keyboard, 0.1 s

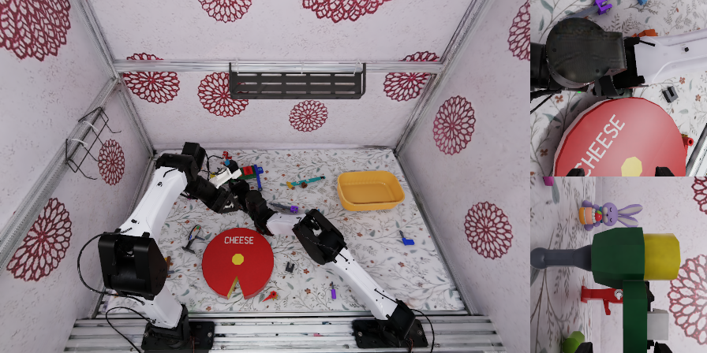R -133 822 650, -59 1 81, 0 -100 2, 37. L -103 675 445, 62 78 7, 58 -39 -71, 41. Camera 885, 0 77 64, 100 0 0

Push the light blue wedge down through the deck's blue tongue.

-
